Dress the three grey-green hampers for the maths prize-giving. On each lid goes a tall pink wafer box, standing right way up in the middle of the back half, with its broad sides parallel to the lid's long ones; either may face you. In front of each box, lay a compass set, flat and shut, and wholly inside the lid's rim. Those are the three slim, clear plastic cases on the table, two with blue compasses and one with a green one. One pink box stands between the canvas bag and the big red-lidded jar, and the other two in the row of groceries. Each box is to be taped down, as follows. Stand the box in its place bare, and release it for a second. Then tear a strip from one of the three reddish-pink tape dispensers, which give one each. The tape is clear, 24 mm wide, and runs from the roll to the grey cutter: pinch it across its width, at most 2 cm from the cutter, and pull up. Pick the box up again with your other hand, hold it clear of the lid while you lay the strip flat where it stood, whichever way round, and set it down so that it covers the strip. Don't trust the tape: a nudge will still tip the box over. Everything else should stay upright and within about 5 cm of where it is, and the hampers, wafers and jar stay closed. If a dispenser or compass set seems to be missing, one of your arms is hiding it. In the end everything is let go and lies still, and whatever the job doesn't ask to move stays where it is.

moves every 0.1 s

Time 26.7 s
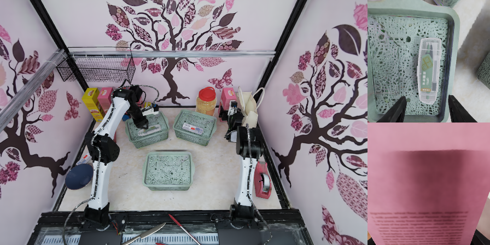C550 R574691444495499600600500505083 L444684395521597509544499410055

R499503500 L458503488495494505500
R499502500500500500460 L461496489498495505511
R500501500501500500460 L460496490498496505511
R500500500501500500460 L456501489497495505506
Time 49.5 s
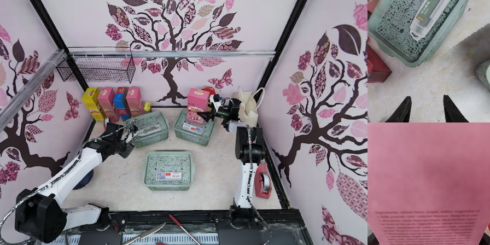C550 R524669417406501534534500594091 L429684362507583555583526450042

L474493535517485490500
L476494531515487492500
L473494531516485491500
L471491534518485491500
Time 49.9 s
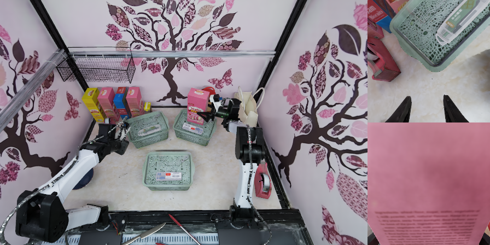C550 R524669417406501534534500594091 L420685368504577564591524466042

L474492531516486492500
L472492532517485492500
L470493535518485491500
L472496531515486492500
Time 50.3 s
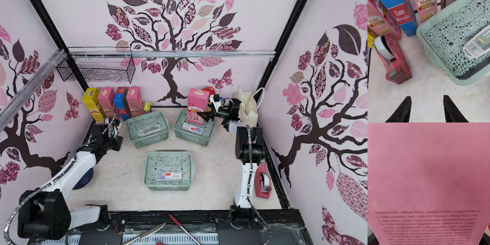C550 R524669417406501534534500594091 L411684374498569573597520484042

L469499532515485492500
L468499534517484492500
L471499530515486493500
L468501530516485493500
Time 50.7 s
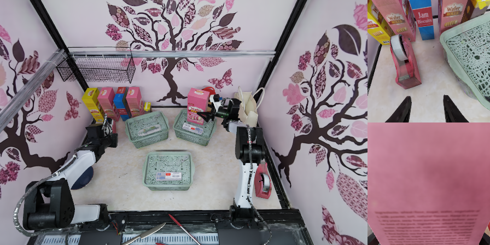C550 R524669417406501534534500594091 L402686380492562578599513499042

L468499530517484493500
L469500528515485494500
L471502525514486494500
L473500522513488496500
